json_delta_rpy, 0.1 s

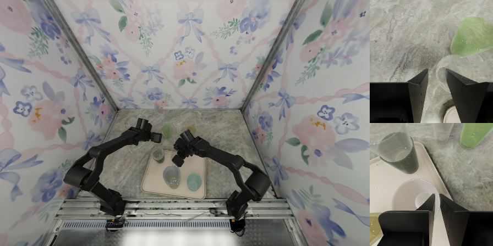R 281 -12 81, 23 50 -83, 85 -52 -8, 5. L 408 184 77, 55 -16 -82, -21 -98 6, 28. Camera -49 -45 795, 63 0 -78, 0 -100 0

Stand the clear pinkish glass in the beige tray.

{"right": {"grip": 0.33}, "left": {"position": {"x": 0.0, "y": 0.4, "z": 0.2}, "grip": 0.00}}
